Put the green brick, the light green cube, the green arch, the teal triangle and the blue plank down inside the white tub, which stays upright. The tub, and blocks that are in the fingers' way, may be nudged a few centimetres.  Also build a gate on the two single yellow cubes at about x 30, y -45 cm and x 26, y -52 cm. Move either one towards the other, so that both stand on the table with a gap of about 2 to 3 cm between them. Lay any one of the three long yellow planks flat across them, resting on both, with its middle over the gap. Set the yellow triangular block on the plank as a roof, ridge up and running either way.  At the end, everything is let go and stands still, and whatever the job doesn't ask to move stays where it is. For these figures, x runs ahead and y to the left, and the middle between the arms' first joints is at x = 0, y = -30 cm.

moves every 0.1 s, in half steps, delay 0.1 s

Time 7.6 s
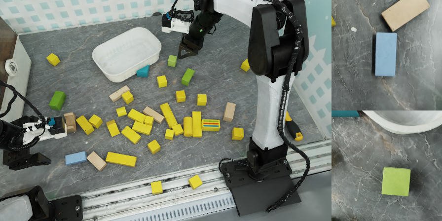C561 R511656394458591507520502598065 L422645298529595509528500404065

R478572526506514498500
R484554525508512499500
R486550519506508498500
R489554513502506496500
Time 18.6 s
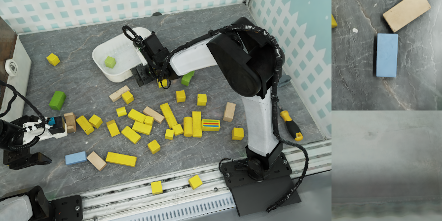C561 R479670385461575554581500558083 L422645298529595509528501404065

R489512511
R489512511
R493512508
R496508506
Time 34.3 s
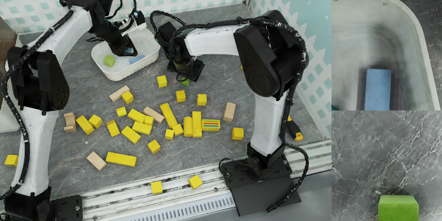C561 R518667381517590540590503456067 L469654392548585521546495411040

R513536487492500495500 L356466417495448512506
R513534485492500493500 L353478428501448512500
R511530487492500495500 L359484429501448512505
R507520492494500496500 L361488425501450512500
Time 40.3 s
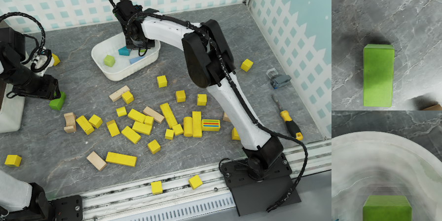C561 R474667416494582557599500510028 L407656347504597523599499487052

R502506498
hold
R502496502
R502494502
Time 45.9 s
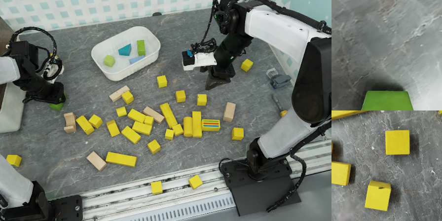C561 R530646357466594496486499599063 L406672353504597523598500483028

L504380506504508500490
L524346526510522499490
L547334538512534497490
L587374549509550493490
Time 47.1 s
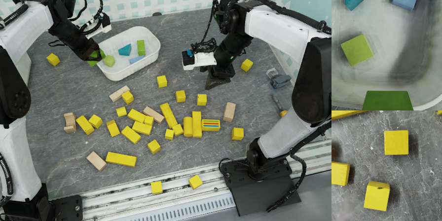C561 R530646357466594496486499599063 L444648383530592523563499422028

L588584535498554506490
L552598508491536511490
L526594498491524515490
L510566495495514512490
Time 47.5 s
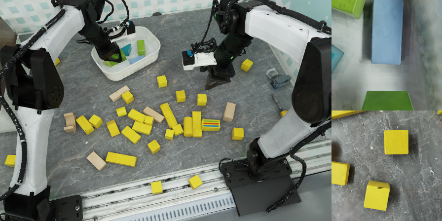C561 R530646357466594496486499599063 L457662390533593514542499409028

L506544502501508508490
L506520506504506504490
L508514505504504502490
L508506505
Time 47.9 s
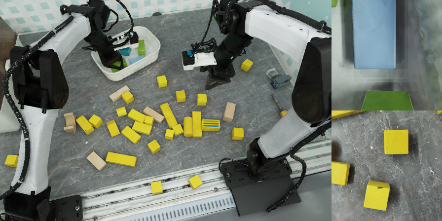C561 R530646357467594496486499599063 L456669390530595511539498408028

L508506505
L508504503
L508502503
L508502503
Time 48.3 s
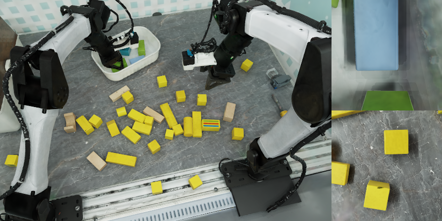C561 R530646357467594496486499599063 L457670390530595511539499408028

L508502501
L504502500
hold
hold
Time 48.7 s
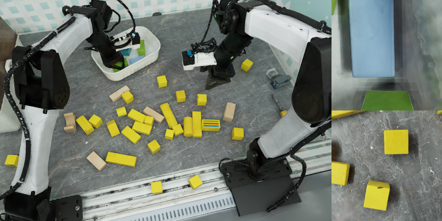C561 R530646357467594496486499599063 L458670390530595511537499407028

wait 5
R486514501500498500500 L500500500500500500514
R472528504 L500500500500500500512
R443554506498496500500 L500500500500500500511
R419578504
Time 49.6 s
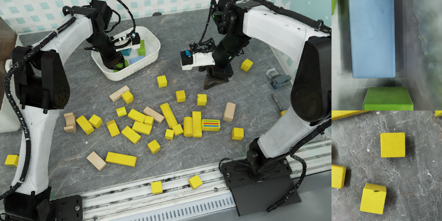C561 R527648358466594497485498599063 L458670390530595511537499407040

R426582502498498500500 L500482500500498500500
R443574506 L500466500500496498500
R465558509504504502500 L494428498502488498500
R473552508504504502500 L490398493502482496500
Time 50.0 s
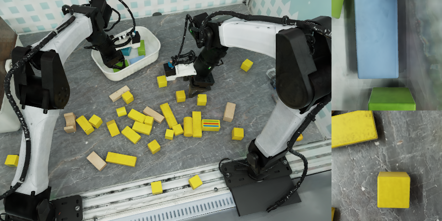C561 R517660358467594493482501598063 L458668391530595513538501407040

R478554502 L453388480504458494500
R478556498 L418376472511440491500
R480554496 L374374464519418487500
R480550496 L353380481527406486500
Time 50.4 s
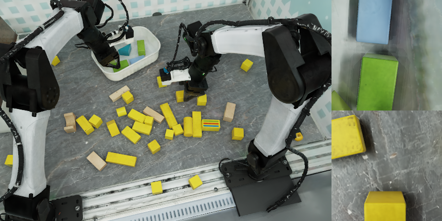C561 R514667358467594494483500599063 L451659384529595514553497415040

R486534497 L350396490531400486500
R490522497 L356408493531400486500
R496512498 L366416490529404486500
R498510494 L372416490527408488500
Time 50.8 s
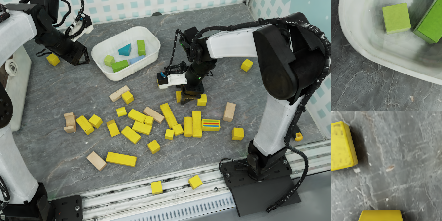C561 R512671359466594495484499599063 L427647378520591535586501449040

R501510490 L398426496525426490500
R501512488 L424438498521442492500
R501510490 L458456499516464495500
R500506494 L480468500512478497500
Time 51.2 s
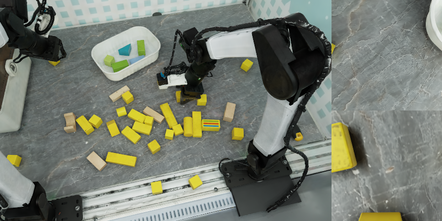C561 R512672358466594495484499599063 L412640376509588547598500481040

L490472501510488499500
L492470501510492499500
L492470501510494501500
L492470501510494501500
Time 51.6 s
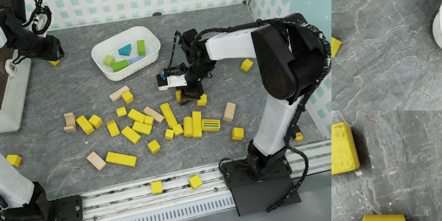C561 R512673358466594495484500599063 L411640376508587548599499486040

L492472501510494501500
L494482502506496500500
L496494500
hold
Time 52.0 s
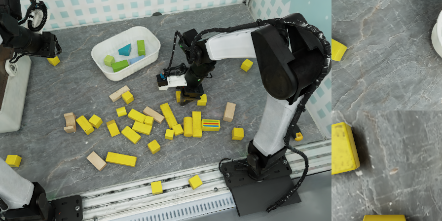C561 R512673358466594495484500599063 L410636377507585552599500488040

L500504500
L500504500
hold
L502504500
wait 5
R500500500500500500460
R500500500500500500460
R500500500500500500460
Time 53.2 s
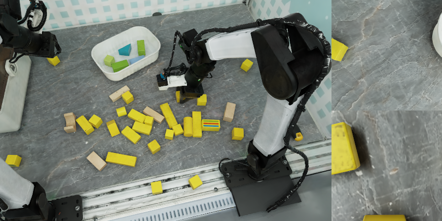C561 R512673358466594495484500599037 L410635377507585552599500488040

R500500500500500500472
R500500498500500500472
R500500498500500500472
R502486498
R504470496500502500490
R513466491500514500490
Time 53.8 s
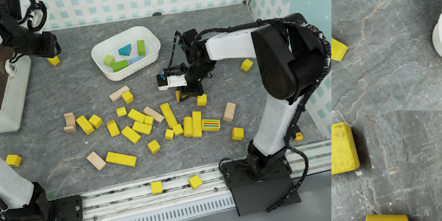C561 R512673358467594495484500599029 L410636377507585552599500488040

R521460488500526500490
R525472488504532502490
R527490490504536502490
R518508499504528502490
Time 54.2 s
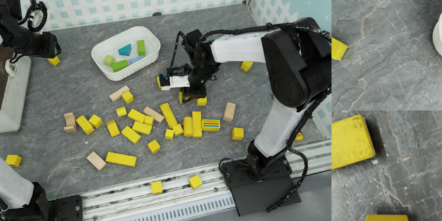C561 R515670354467594496493502600029 L410636376507585552599499488040

R505512510506518504490
R496500524510510507490
R496498520508508505490
R501498516506506502490
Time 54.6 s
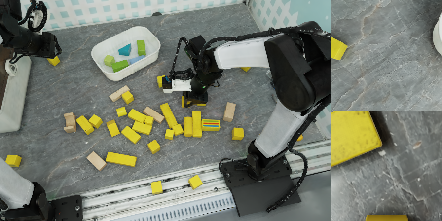C561 R516672353467594498500502600029 L410636376507585552599499488040

R503496514506506502490
R503496512504504500490
R503496510
R503496508
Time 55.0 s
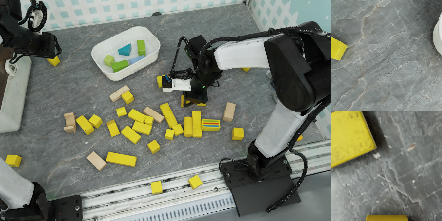C561 R516673353466594499502501600029 L410636376507585552599499488040

R504498506
R502496504
R502496502
hold
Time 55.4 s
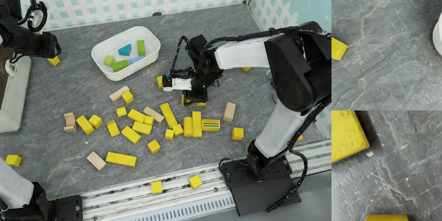C561 R516673354466594501503500600029 L410636376507585552599499488040

hold
hold
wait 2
R496496502
R496496500
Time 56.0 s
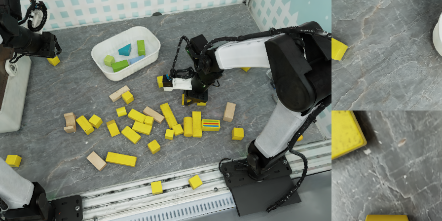C561 R517673354467594501503500600029 L410636377507585552599499488040

R496498500
R496498500500500502527
R496498500500500502527
R496498500500500502524
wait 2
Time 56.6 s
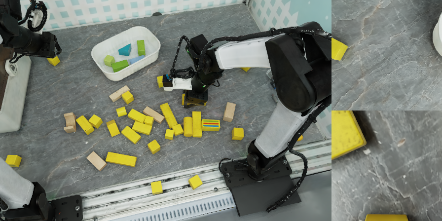C561 R517672354467594502503500600055 L410636377507585552599499488040

hold
R498478500
R498460500
R492418493
R487384489
R460396453498504502500
R437426411494506500500
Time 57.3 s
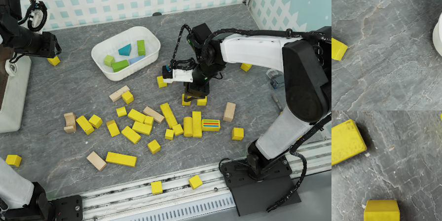C561 R515660355464593505504496600055 L410636377507585552599499488040

R416472369488508495500
R410498365489514491500
R410510369491520491500
R407508380497526492500
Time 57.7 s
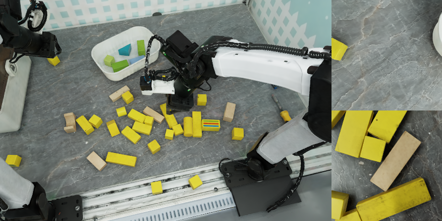C561 R499652334463593500500500600055 L410636377507585552599499488040

R400504388500528496500
R392502393502530498500
R385500405504530500505
R384500413504530502505
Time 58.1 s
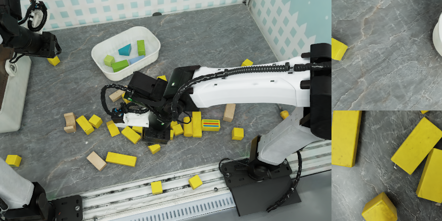C561 R485653311468595499503502600056 L410636377507585552599499488040

R412516445506530504500
R440534473506528504500
R470530502506524502500
R479520510506516502500
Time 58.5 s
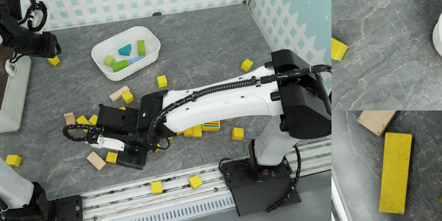C561 R473655299467594501512503599059 L410636377507585552599499488040

R485512511506510502500
R489512509506506500500
R491512507506504498500
R491514507506502498500
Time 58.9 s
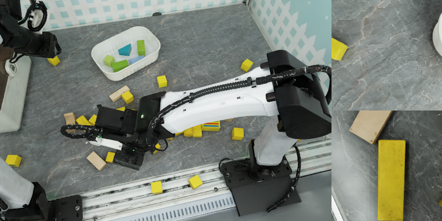C561 R472656299466594503517503598059 L410636377507585552599499488040

R494512506506500498500
R494504504
R494498502
R496498500
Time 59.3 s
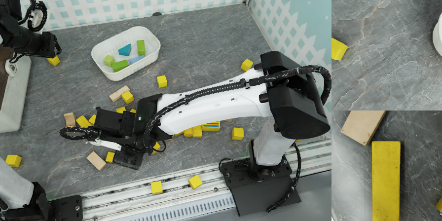C561 R471657300467594506518501598059 L410636377507585552599499488040

hold
hold
hold
hold
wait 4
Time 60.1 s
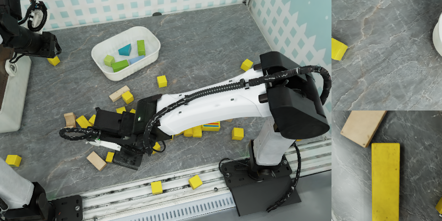C561 R471657300467594506518500598059 L410636377507585552599499488040

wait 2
R494518500
R488536499
R482554501
R480562500
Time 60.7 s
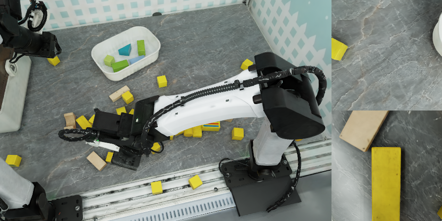C561 R469660301467594506518500598059 L410636377507585552599499488040

R484560501
R486558501
R490554501
R490550503
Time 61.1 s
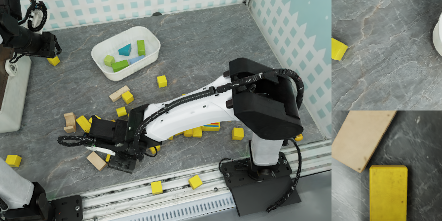C561 R466667301467594506518500598059 L410636377507585552599499488040

R498536502
R504524502
R510514503
R512514501
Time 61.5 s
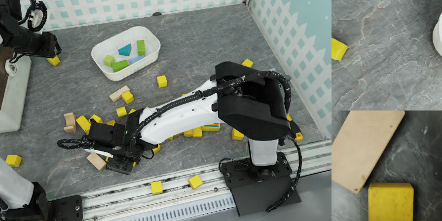C561 R463672301466594506517500598059 L410636377507585552599500488040

R516514501
R516514501
R514512501
R506506502
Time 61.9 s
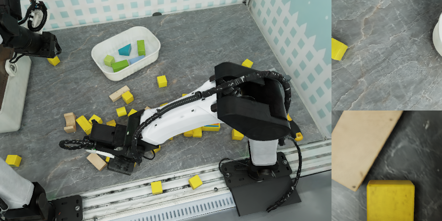C561 R464673301467594506517500598059 L410636377507585552599500488040

hold
hold
hold
R502500500500502500460
R502500500500502500460
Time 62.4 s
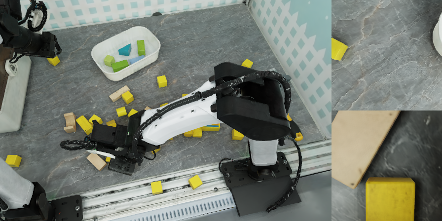C561 R465674301467594506517500598050 L410636377507585552599500488040

R502500500500502500460
R500498500500500500473
R500498500500500500473
R500498500500500500473
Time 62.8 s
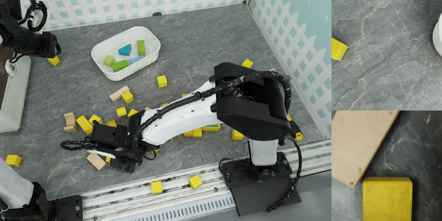C561 R465674301467594506517500598028 L410636377507585552599500488040

R502482500
R502462500
R506420504
R508376507
R524360530500496506490
R550368554500494506490
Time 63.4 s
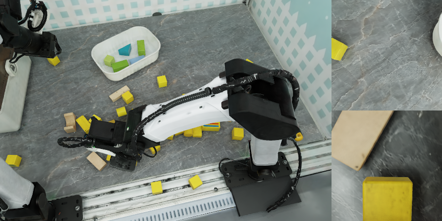C561 R466665301468595506517500598028 L410636377507585552599500488040

R596424584502492500490
R621470598502488494490
R637504597501484492490
R629508594500480494490
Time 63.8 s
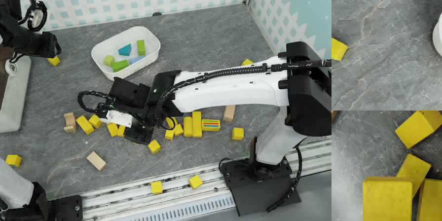C561 R479653316466594507520500598028 L410636377507585552599500488040

R617500591500476500490
R611494591502474502490
R610496589502472504490
R612498587500470502490
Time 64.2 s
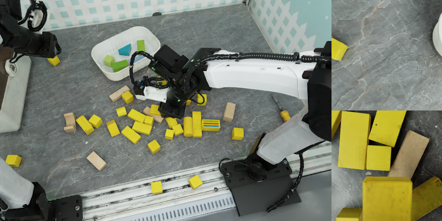C561 R501655336468595507519499598028 L410636377507585552599500488040

R606500578500468502490
R599500572500468504490
R566516549498468504490
R538528533500470506490
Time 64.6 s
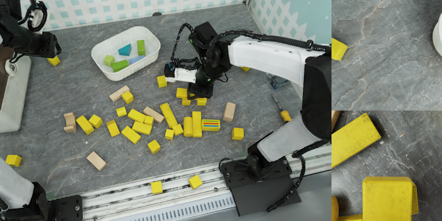C561 R521657352469595506515499599028 L410636377507585552599500488040

R507532513500474506490
R492532501501480508490
R488530497500488506490
R490528495500492506490
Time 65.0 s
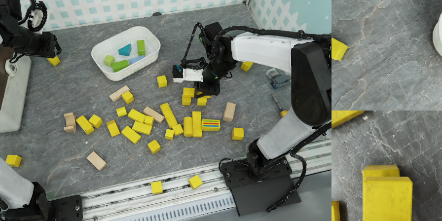C561 R524663355468595503506499600028 L410636377507585552599500488040

R490516497500494506490
R490506497500496506490
R490500497498496506490
R492498495496496504490
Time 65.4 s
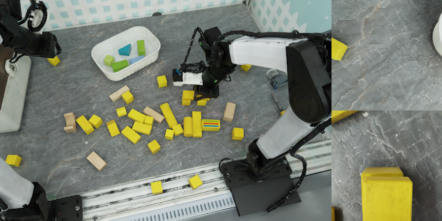C561 R524666355468595503505498600028 L410636377507585552599500488040

R492500493496496504490
R492498493496496504490
R494496496
R496496496
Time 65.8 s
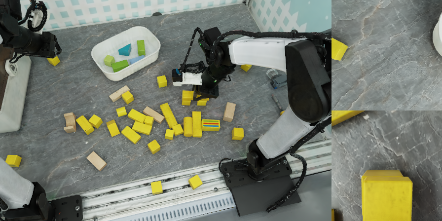C561 R524666355467594503504499600028 L410636377507585552599500488040

R496496498
hold
hold
hold
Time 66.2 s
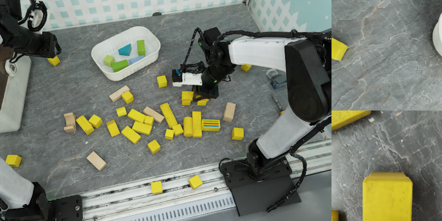C561 R523666354466594501503500600028 L410636377507585552599500488040

hold
hold
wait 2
R502500500500500500530
R502500500502500500530
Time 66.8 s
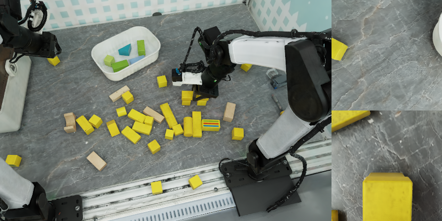C561 R523665354466594501503500600030 L410636377507585552599500488040

R500500500500500500526
hold
hold
hold
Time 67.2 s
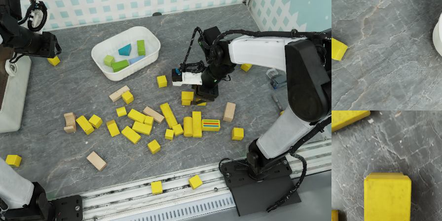C561 R523665354466594501503500600057 L410636377507585552599500488040

R500482500500502500500
R500462500500504500500
R496418498502510500500
R492380493502516500500
R460382473500530500500
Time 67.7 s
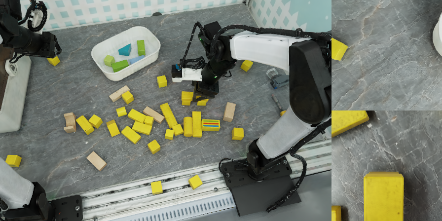C561 R522659355465594502505499600057 L410636377507585552599500488040

R430406448496540498500
R400464420490552495500
R384500419488566495500
R375514432494578498500
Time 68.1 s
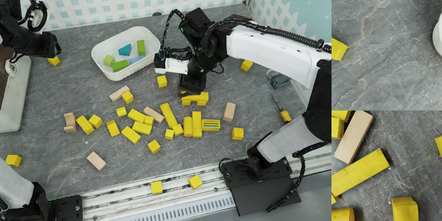C561 R508645346465593506515499599057 L410636377507585552599500488040

R366516448500586500500
R357516461504590502500
R348508464508590505500
R350504466507588509500
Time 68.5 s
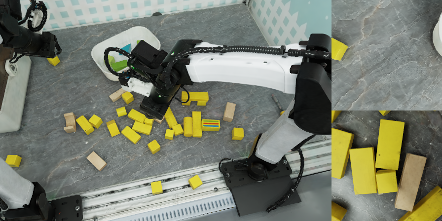C561 R486649331473596511542502591057 L410636377507585552599500488040

R356504465509586509500
R392516474508590507500
R423528482508592503500
R468534500506584498500
